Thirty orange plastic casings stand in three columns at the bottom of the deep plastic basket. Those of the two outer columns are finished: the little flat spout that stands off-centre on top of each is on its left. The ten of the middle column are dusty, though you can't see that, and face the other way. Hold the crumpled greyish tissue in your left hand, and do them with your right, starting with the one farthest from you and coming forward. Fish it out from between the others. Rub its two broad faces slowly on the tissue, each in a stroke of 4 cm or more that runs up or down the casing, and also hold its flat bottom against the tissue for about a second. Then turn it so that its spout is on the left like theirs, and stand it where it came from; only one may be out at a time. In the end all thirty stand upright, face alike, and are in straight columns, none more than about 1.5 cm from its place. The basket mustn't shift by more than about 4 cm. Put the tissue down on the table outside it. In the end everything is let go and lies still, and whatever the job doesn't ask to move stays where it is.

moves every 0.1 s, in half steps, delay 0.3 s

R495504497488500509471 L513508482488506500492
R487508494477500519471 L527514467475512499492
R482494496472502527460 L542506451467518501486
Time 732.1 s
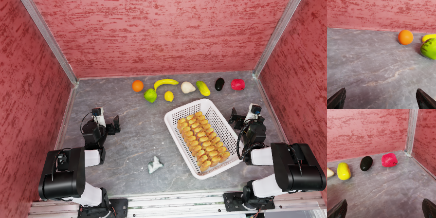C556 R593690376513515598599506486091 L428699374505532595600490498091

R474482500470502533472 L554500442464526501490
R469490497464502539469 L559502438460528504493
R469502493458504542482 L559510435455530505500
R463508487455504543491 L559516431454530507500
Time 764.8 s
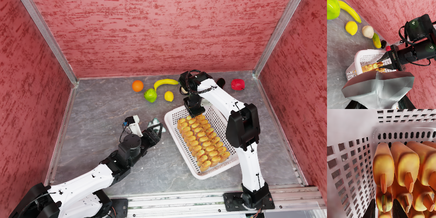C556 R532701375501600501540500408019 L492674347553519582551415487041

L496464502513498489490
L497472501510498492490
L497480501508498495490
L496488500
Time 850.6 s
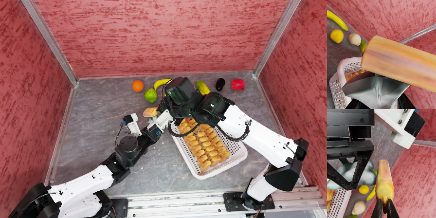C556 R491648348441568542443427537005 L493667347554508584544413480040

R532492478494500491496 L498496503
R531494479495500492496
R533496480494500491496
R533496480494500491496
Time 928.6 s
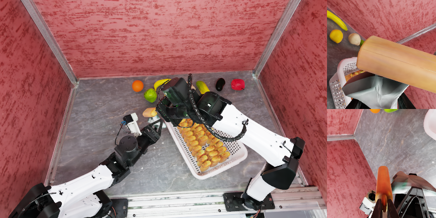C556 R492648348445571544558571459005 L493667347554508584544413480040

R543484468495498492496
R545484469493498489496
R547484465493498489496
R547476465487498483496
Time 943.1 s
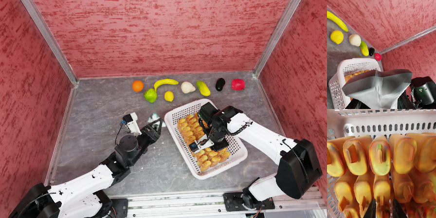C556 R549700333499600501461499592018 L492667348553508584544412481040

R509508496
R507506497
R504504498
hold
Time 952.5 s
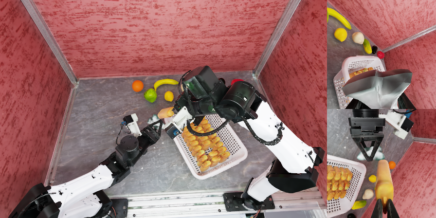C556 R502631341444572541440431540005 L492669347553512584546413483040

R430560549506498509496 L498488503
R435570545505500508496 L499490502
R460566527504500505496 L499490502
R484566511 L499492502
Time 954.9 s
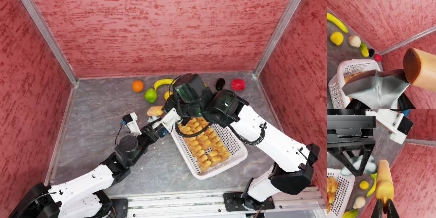C556 R498639343441569542442428538005 L492666348552507585544412481040

R495554509485500479496 L509504494499508502490
R488548512489500484496 L509504494499508502490
R488526512494500491496 L506504494499506502490
R491518511496500495496 L505504496
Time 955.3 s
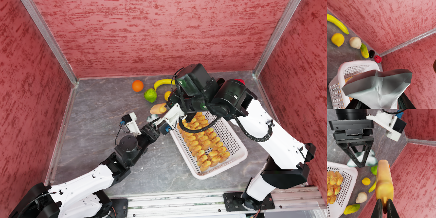C556 R499635342446574539438433541005 L491666349551507586544412481040

R488518512 L502504497
R487524513 L501504498
R484524514 L500504500
R487524513 L498504499
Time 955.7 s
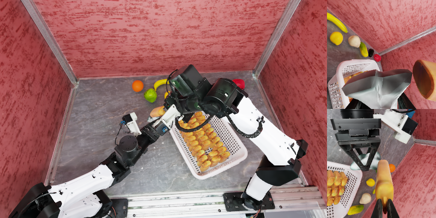C556 R498638342447576537436435542005 L492666348553507585543412480040

R487524513 L498504499
R488522512 L498504499
R488522512
R489522510
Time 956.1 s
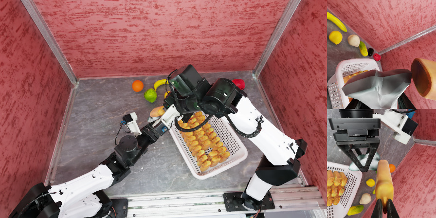C556 R498638343447576537436436542005 L492666348553507584543412480040

R492520509
R494512506
R498506503 L500496500
R496504502 L500492500
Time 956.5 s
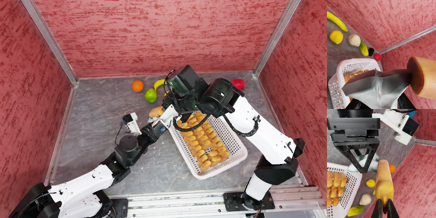C556 R497640343448577537436437543005 L492667348553509584544412481040

L502490501
L503490499
L503490499
L503490499
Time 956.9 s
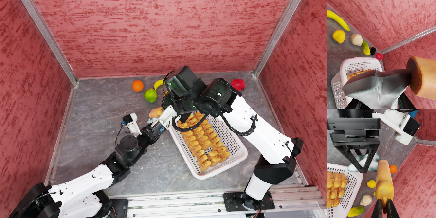C556 R496641344448578536435437543005 L492668348552510585545413482040

L502490501
L503490499
L503490499
L503490499
R514488492 L503490499
R529474487499500502496 L503490499
R556474478491512504496 L503492499
R584480470481526505496 L503496499
R582484470482526503496
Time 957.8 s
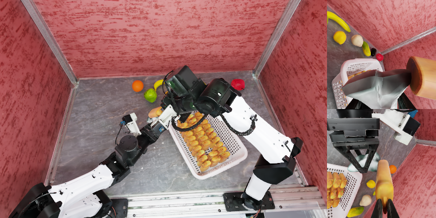C556 R496640344448577536436436543005 L492667348552508585545413481040

R586502466479528499496 L500508500
R584522467479528496496 L499512502495498504490
R583538469476528493496 L499512502495498504490
R584540470477530491496 L499512502495498504490
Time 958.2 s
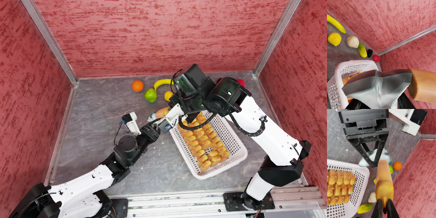C556 R504639342450579536441439553005 L492665348553505585543412479040

R584536470478532494496 L499512502495498504490
R582534470479530492496 L499510502
R586534471479532492496 L500506500
R584536470479532492496
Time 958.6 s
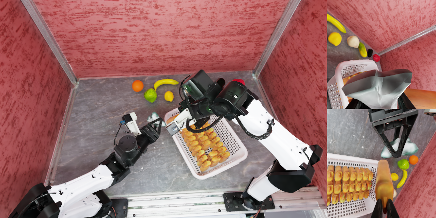C556 R514648339460586531445451567005 L492666348553507585544412479040

R584538467480532490496
R585538465480532490496
R585540465480532490496
R583538469481532489496
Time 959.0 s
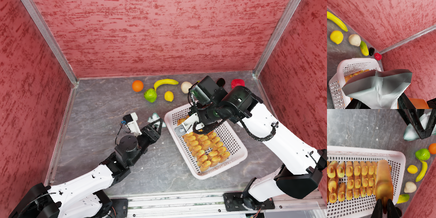C556 R525657337470592526453462580005 L492667348553508584545413480040

R582540466481534489496
R582542466481534489496
R577538465481532489496
R571530468483538490496
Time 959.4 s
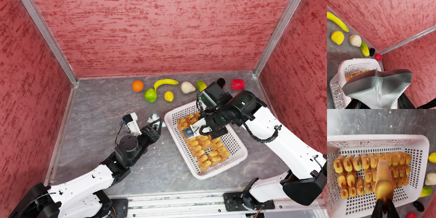C556 R536664334478595520463473589005 L492667348553508585545413481040

R560524471485540493496
R547516473489534495496
R536504475487570502496
R524494480487606511496
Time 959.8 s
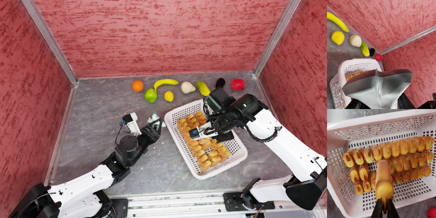C556 R544672332486598514478483596005 L492667348552508585545413481040

R523492481483638516496
R521492480480654518496
R523492481480662518496
R523492481479666520496
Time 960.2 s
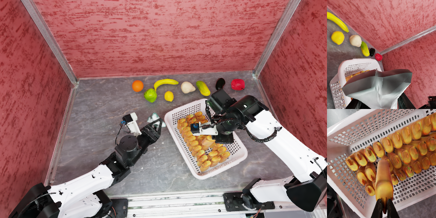C556 R546673332487598513517490598005 L492667348552508585545413481040

R523492481479668520496
R522492483479670520496
R520492482479670520496
R520492482479670520496
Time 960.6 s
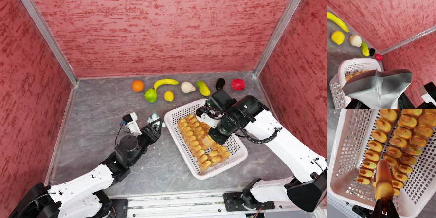C556 R547673332487598513581503559005 L492667348552508585545413481040

R520492482479670520496
R520492482479670520496
R520492482479670520496
R520492482480670521496
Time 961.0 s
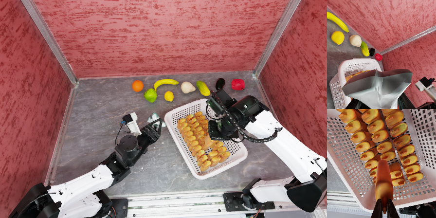C556 R547673331487598512597515483005 L492667348552508585545413481040

R518504485485624512496
R517514487490578505496
R517518492496542500496
R516510493498522499496
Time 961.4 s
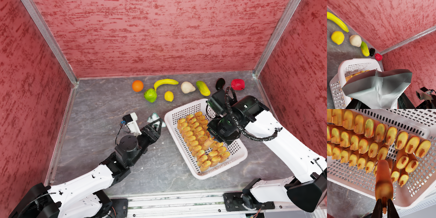C556 R547674331487598512556517419005 L492667348552508585545413481040

R514508492499512497496
R514508492499508494496
R515514491497506493496
R516516489497504493496
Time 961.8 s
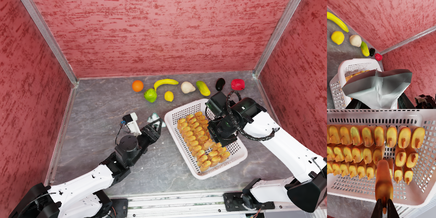C556 R547676331487599511543515411005 L492667348552508585545413481040

R518518490496504491496
R518512490498504492496
R517506492498504492496
R518502490500504493496
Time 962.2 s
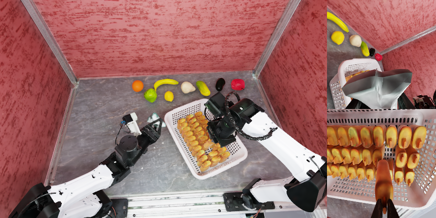C556 R547679331488599509542514410005 L492667348552508585545413481040

R518500490500504493496
R519500488500502493496
R521500489500504493496
R520498491501502494496
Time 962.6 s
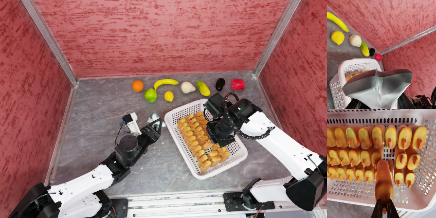C556 R547680331488599509542513410005 L492667348552508585545413481040

R516496493
R513494494
R508496495
R504500498
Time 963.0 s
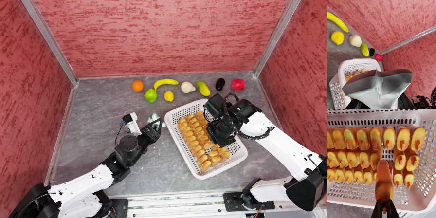C556 R548680331490599509541513410005 L492666348552508585545413481040

hold
hold
hold
hold
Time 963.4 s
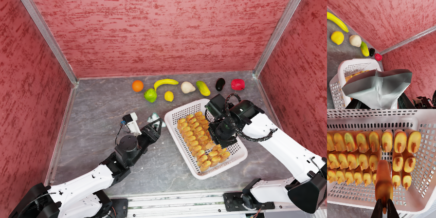C556 R549680330491599510541513410005 L492666348552508585545413481040

R499512502494500499496
R498524503490502494496
R496538507483500490496
R493548507480500487496
R492552509483500490496
R491552506489500491496
R492556505496500495496
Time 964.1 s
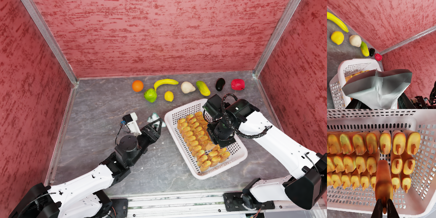C556 R549684331496600504542505409005 L492666348552508585545413481040

R491554506499502497496
R492542509
R488534512
R488530509503500499496
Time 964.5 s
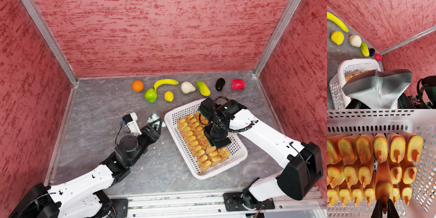C556 R549693330500600498541498409005 L492666348552508585545413481040

R490532505
R491528504
R492526505
R493524503501500498496
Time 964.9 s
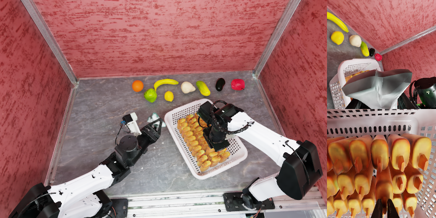C556 R549697331501600499540498408005 L492666348552508585545413481040

R493522503
R492516505
R490508508
R490506508
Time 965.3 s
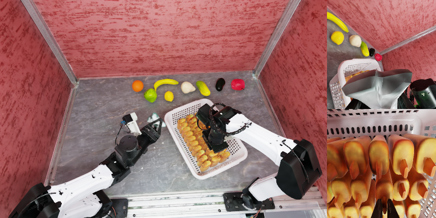C556 R549700330501600499540499408005 L492666348552508585545413481040

R491504506
R491502506
R491502506
R491502506
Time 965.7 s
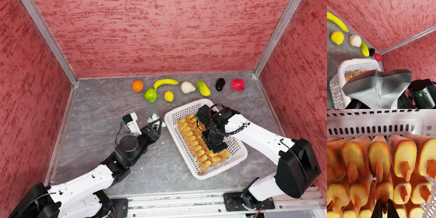C556 R549701331502600499539498408005 L492666348552508585545413481040

R491500506
R492498505
R494498506
R495498504
R496498502
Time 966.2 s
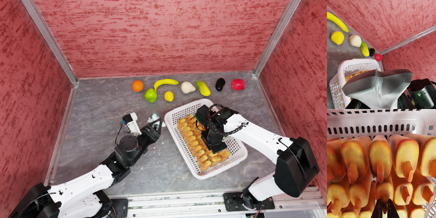C556 R548701331502600498540498408005 L492666348552508585545413481040

hold
hold
hold
hold
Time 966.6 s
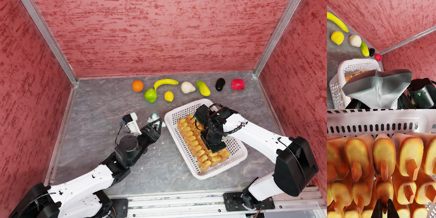C556 R548701332502600499540499408005 L492666348552508585545413481040

R501500498500500500515
R501500498500500500515
R501500498500500500511
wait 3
R502482497
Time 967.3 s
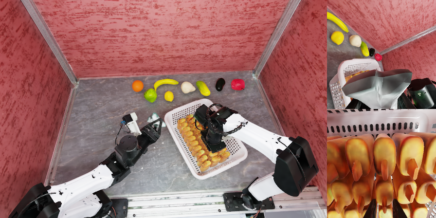C556 R547701332502600499540499408018 L492666348552508585545413481040

R503464495501500503500
R511448490504500505500
R519440484507500507500
R537464471509500505500
R541488467505500503500
R539508470
R529526480496498495500
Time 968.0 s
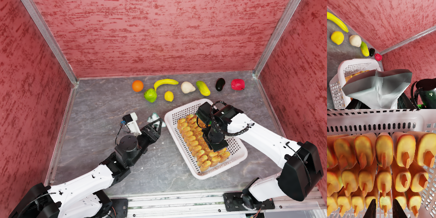C556 R548693331498600505540505408018 L492666348552508585545413481040

R517532492494498494500
R512534496494496494500
R507532500495498497500
R507530500495498497500
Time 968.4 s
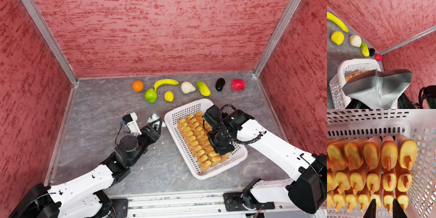C556 R552694327498600505539505408018 L492666348552508585545413481040

R508530498495498497500
R509528496495498497500
R509530496495498497500
R509524496495498497500
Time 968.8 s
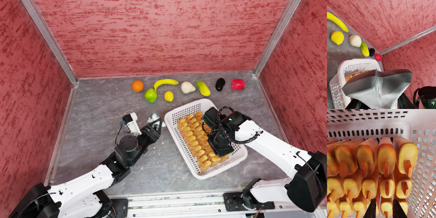C556 R552697327499600503539503408018 L492666348552508585545413481040

R508520498
R508514498
R509514496
R509514496
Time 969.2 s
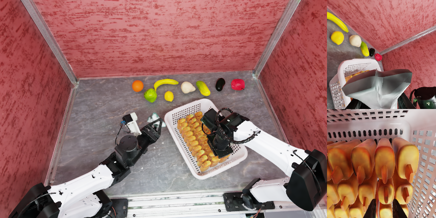C556 R552700327499600502539502408018 L492666348552508585545413481040

R509514496
R507510497
R504506498
hold
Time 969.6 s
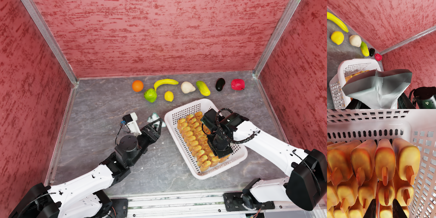C556 R553701326500600502539501408018 L492666348552508585545413481040

hold
hold
hold
R500500500500500500481
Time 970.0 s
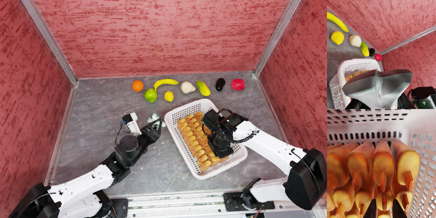C556 R554701326501600501540501408018 L492666348552508585545413481040

R500500500500500500481
R500500500500500500495
hold
hold
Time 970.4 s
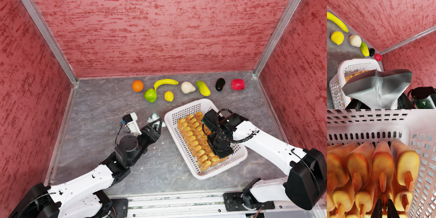C556 R553701326500600501540501408005 L492666348552508585545413481040

hold
R501478498502500501496
R502458497503500502496
R504436493
R503418495
R504410493
R507410488
R511404486503500502496
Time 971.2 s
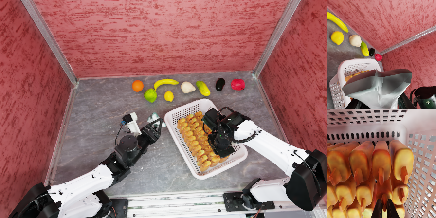C556 R553696326500600502540502408005 L492666348552508585545413481040

R512396484507500504496
R509386482519498514496
R504380482530496521496
R480408497531488522496
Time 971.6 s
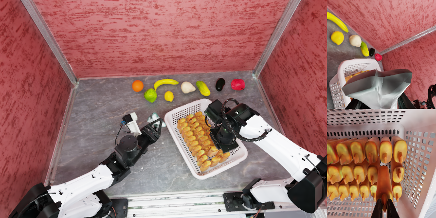C556 R553682327497600505540506408005 L492666348552508585545413481040

R454438518531482519496
R434468535524480515496
R422478551526478516496
R413474562529478518496
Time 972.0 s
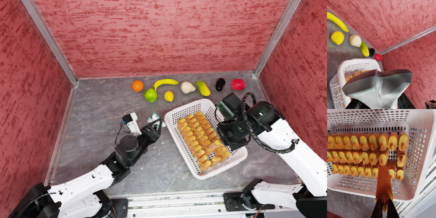C556 R552668326487597519541522412005 L492666348552508585545413481040

R407470567534476521496
R424468555529482518496
R424468555529482518496
R417466555528480519496
